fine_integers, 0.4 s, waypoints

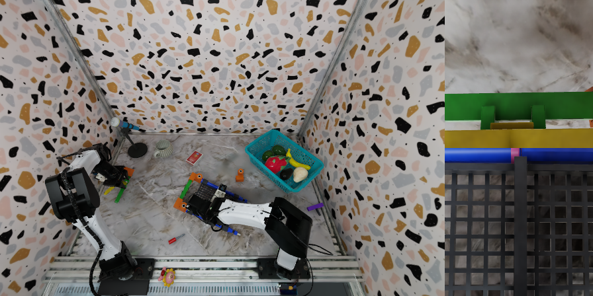R 228 -24 66, 53 2 -85, -33 -92 -23, 23. L 349 411 67, 4 -21 -98, 99 -13 7, 36. Camera -114 -55 889, 64 -1 -76, 0 -100 1
22791,-2434,6616,-28415,5910,-8111,2253,34868,41123,6703,22239,19372,-1660,3598

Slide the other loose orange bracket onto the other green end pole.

22664,-2533,10207,-28937,4890,-8008,2342,34372,32953,12298,25319,10523,-117,2364
